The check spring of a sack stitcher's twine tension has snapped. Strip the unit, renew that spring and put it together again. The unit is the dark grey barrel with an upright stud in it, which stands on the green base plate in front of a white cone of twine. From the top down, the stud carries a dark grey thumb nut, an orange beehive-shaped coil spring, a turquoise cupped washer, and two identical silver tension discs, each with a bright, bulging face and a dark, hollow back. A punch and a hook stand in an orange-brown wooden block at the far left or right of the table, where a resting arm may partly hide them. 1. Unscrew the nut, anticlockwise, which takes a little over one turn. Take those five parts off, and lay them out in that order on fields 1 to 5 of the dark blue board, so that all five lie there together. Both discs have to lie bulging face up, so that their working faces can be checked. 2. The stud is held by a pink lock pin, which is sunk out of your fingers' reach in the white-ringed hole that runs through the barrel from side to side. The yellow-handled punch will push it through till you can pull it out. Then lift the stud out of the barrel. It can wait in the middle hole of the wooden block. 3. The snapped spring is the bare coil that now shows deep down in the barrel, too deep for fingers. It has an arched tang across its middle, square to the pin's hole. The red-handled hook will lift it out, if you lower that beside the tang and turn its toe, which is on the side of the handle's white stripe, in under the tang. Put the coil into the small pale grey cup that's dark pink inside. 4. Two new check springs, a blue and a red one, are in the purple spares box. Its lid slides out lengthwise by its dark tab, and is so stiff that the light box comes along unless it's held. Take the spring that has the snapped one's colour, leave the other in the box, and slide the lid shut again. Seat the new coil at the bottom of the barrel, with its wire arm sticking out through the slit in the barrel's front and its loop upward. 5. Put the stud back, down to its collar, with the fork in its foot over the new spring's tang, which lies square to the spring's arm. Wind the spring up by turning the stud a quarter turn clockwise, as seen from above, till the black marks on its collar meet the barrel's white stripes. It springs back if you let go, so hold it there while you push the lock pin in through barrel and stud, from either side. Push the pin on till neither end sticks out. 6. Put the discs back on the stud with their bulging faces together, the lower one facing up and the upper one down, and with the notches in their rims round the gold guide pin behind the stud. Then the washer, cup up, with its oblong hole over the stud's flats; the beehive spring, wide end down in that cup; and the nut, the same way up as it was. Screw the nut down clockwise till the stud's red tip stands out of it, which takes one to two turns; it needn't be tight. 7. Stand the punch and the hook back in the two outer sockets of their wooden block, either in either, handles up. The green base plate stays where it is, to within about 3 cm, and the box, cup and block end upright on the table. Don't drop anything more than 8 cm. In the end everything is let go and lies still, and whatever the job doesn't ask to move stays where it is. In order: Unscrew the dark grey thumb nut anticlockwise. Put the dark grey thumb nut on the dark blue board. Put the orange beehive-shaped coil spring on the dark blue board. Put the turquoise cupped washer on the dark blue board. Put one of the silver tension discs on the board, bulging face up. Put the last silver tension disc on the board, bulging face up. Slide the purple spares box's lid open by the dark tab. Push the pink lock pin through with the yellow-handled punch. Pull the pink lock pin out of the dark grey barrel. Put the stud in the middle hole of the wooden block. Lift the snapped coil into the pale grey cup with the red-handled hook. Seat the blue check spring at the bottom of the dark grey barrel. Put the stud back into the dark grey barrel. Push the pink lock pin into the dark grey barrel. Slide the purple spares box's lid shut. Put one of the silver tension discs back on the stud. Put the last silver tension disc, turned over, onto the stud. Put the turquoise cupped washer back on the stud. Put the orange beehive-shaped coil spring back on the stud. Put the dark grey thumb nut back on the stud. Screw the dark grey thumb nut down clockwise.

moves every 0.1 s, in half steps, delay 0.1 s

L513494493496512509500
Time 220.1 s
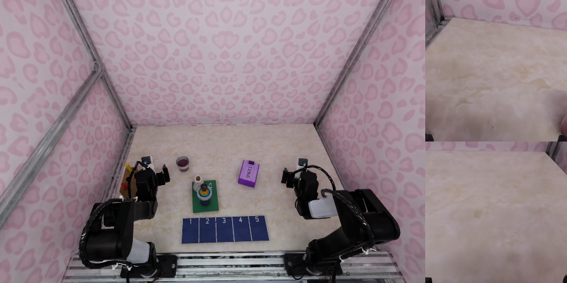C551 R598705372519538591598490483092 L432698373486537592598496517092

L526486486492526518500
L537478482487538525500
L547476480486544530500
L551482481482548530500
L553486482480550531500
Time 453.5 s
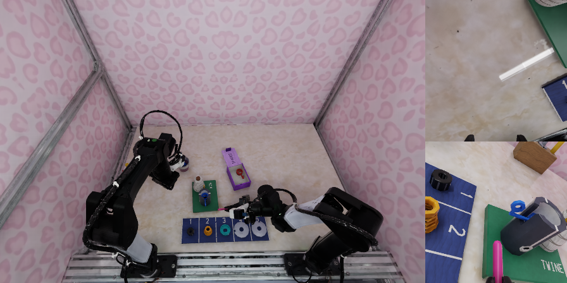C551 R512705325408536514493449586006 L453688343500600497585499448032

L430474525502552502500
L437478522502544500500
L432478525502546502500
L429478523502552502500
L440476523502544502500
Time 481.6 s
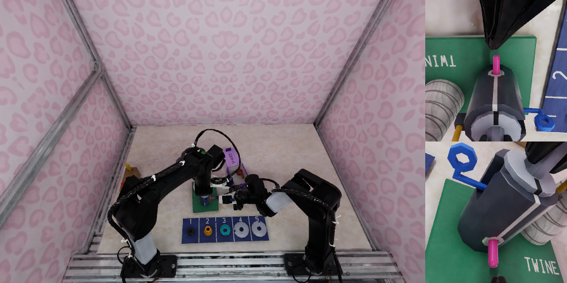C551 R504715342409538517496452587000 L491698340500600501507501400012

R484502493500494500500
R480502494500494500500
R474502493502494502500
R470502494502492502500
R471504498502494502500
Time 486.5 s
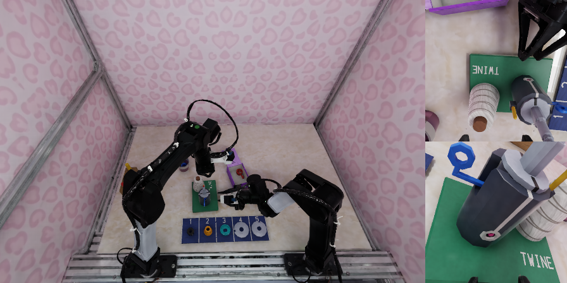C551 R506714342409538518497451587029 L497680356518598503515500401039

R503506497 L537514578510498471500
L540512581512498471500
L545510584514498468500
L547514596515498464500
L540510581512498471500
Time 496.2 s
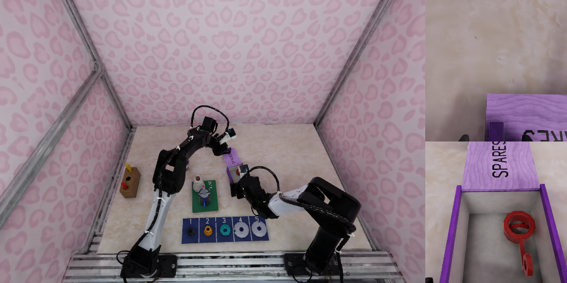C551 R532715364477555580596501527091 L521710406567571520529499404039

R511514494
R507510496
R502506498
hold
hold
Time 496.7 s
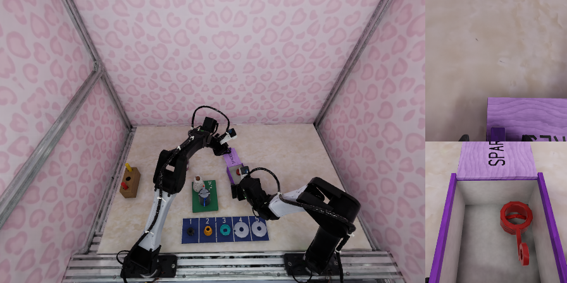C551 R533717362478557579596500527091 L522710407567571521529500404039

hold
hold
R500500500500500500493 L498500500498502500493
R500500500500500500493 L498500500498502500493
R500500500500500500486 L498500500498502500486
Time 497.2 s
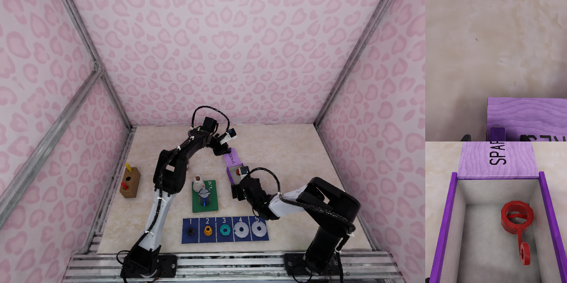C551 R533717362477557579596500528085 L522710407567571520529500404033

R500500500500500500486 L500496500500502500486
R500500500500500500486 L500494500500502500486
R500500500500500500493 L500494500502502498487
R500500500500500500493 L500494502502502498489
R500500500500500500493 L502496500502502498492
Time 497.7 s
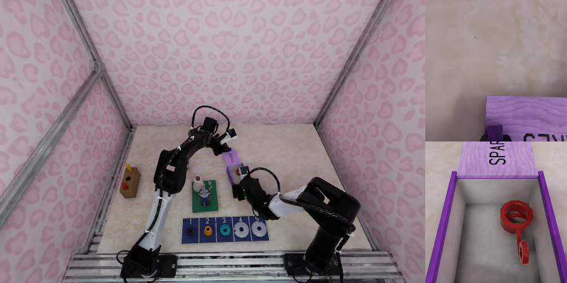C551 R533717362477557579596500528082 L521710407567572520529499404010

L504496499502502498493
L504496499500502498495
L502496500502502498495
L512492479503500497491
L520488459505498497491
L522490440
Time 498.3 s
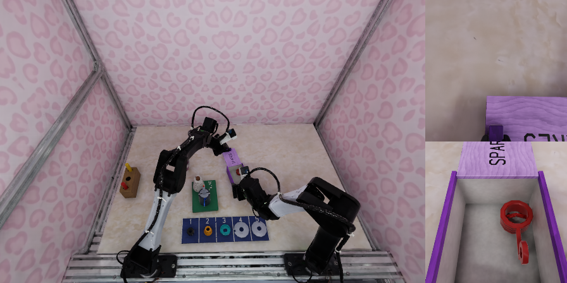C551 R533717362477557579596500528082 L522710405569570520528500404010

L526492431
L524494431
L524494431
L518494453
L515496458
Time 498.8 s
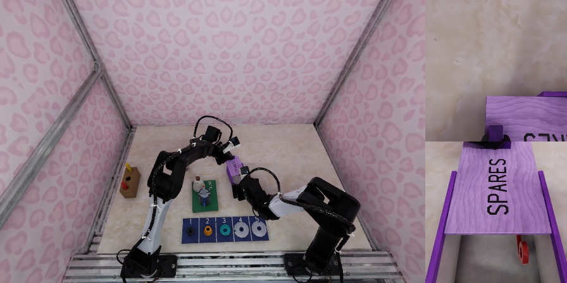C551 R533717362477557579596500528082 L526710391569570519528499404010

L512496463
L513498458503496503491
L512498469501496504491
L509498474501496504491
L508498472501496504491
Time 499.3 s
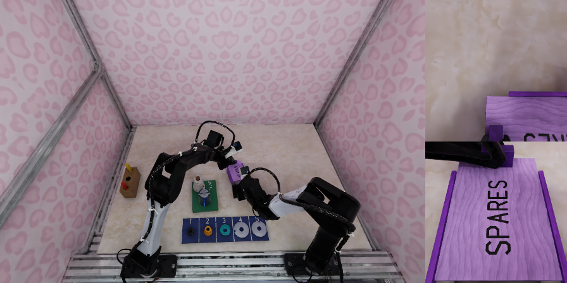C551 R533717362477557579596500527082 L527710386569569519527499404010

L510498469501496504491
L510500469501496504491
L508500470
L508500470
L507500474
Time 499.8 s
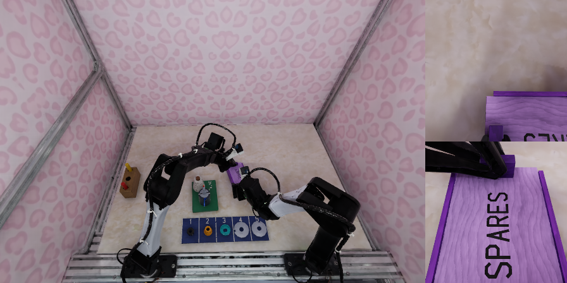C551 R533717362477557579596500527082 L528710383569569519527499404010

L506500478
L504500483
L505500485
L505500485
L503500485
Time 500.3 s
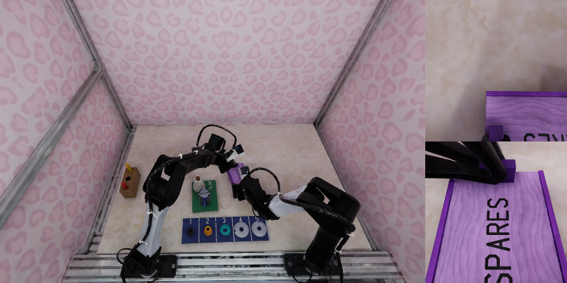C551 R533717362478557579596500527082 L529710382569569520528500404010

L503500487
R498496502 L503500487
R498496502 L502500489
R498496502 L502502489
R498496502 L502502489
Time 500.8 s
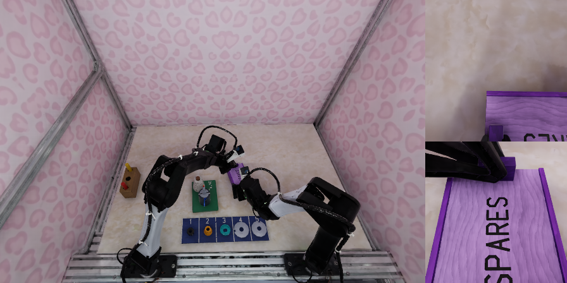C551 R533717362478557579596500528082 L529709381568570522529502404010

R498496502 L502502491
R498496502 L502504491
R498496502 L502504491
R498496502 L502504491
R498496502 L502504491
R498496502 L502504491
R498496502 L502504491
R498496502 L502504491
R498496502 L498504498
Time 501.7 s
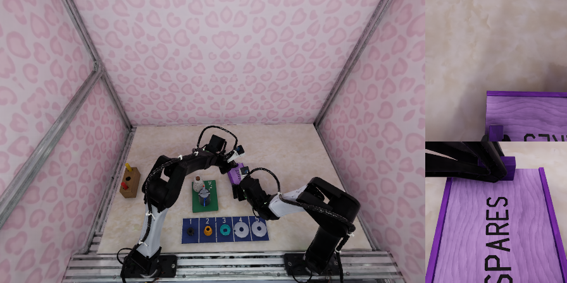C551 R533717362478557579596500528082 L529709381567570523530503405010

R498496502 L491504504494498501491
R498496502 L491504504494498499527
R498496502 L493504504496500499527
R498496502 L493502506498500500520
R498496502 L482498522
R498496502 L481498525
R498496502 L481498525
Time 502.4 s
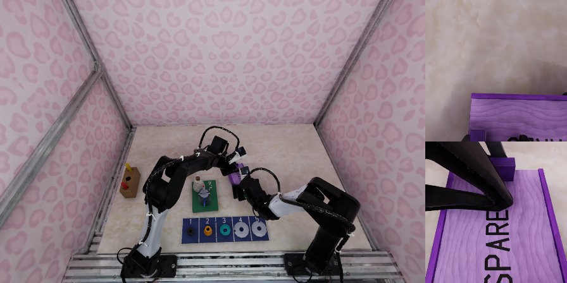C551 R533717362478558579596500528082 L530710379567571520530499404036

R498496502 L476476520
R498496502 L472454514
R498496502 L459438507504498501500
R500496502 L451422500506496501500
R505496503500510500490 L441412492507496503508
R509496504500520500490 L431420484506494507508
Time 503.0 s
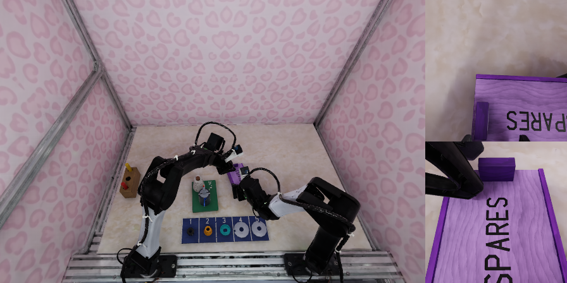C551 R533717362477557579596500528082 L524705377565574519531497405037

R513496505500528500490 L424438480501492512500
R518496506500532498490 L419452477499490515506
R519500502499532496490 L417458475498490517506
R523504501499532494490 L414458474498488517500
R522506499498526492490 L433466484501492514500
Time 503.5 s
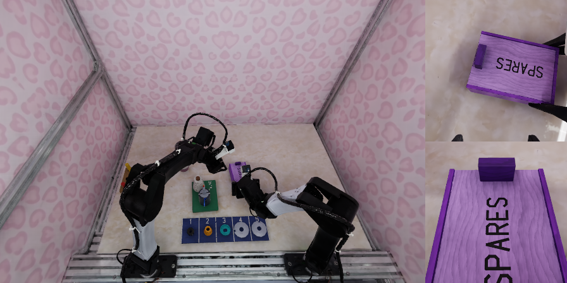C551 R534716364487557581599504512082 L510692370558579519538495407048

R523506501498526492490 L433466482501492514500
R525504501500526492490 L428466479499492516500
R525502501500528492490 L417460475498490517500
R522502499500524492490 L433464484501492514500
R522502499500524490490 L433460484501492514500
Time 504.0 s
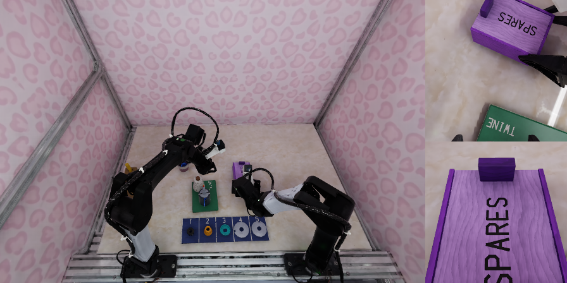C551 R536717365497558582600505501082 L499686365551584518543493410048

R522502499500524490490 L430458480499492516500
R524502499500526490490 L420450479499490516500
R522502495500520490490 L439452493504494511500
R526504496500524490490 L447454481505494513505
R526504496499526488490 L450460468502492518505
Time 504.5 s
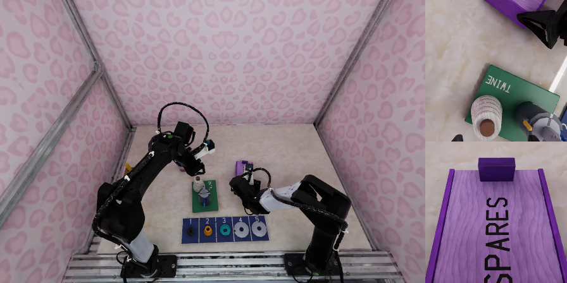C551 R538717366507558581599506488082 L487680358542590515549492413051

R526502498499528488490 L458470446496488521517
R528504496499526488490 L471474431497486523515
R529504492499522486490 L481484432495486524507
R527506492499520486490 L485498423491484524511
R523506493497518484490 L480506425489480527511
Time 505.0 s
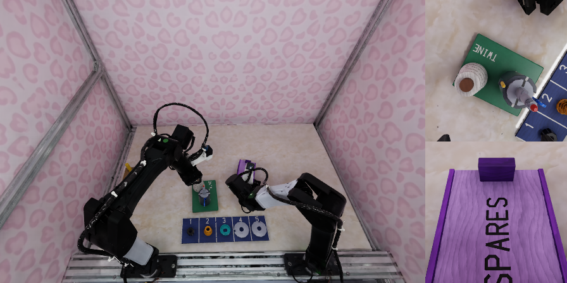C551 R539717367515558580597507477082 L483675345531594513553494416070

R522506495497516484490 L476508425489476527506
R523506491497512484490 L478502425489476527500
R522506489497508484490 L478502429491474524500
R522506487496506482490 L478502435491476524500
R520506488496506482490 L479504451494478520500
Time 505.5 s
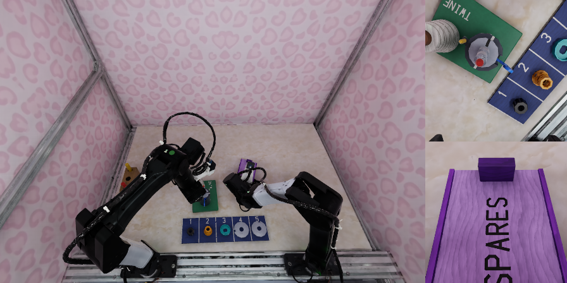C551 R539716368520558579595507471082 L482676327514599505562495422078

R520506488496504482490 L480502463496482517500
R520506488497504484490 L481502471497484515500
R518506488497502486490 L486500474499486513500
R512504491498502490490 L487500478500488510500
R509502494498502492490 L488500484502490510500
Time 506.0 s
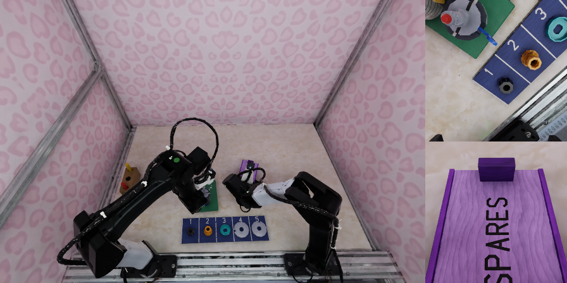C551 R541717367524558578595502469082 L481676319506600500568496426078

R503502497 L489502488502492508500
L490502490502492508500
L490502492502494508500
L490500492504494507500
L491500498503496505500
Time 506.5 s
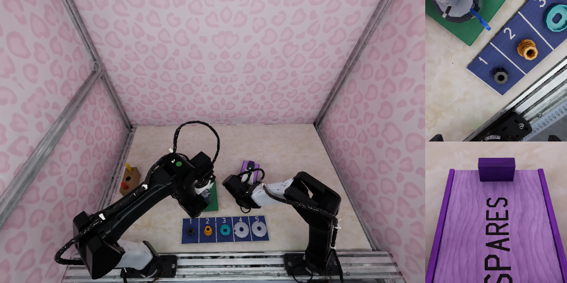C551 R542717366526558578595499469082 L480676315502600498570497429078

L492500502505496505500
L493500506505498503500
L493500508505498503500
L494500510507498503500
L494500510507498503500
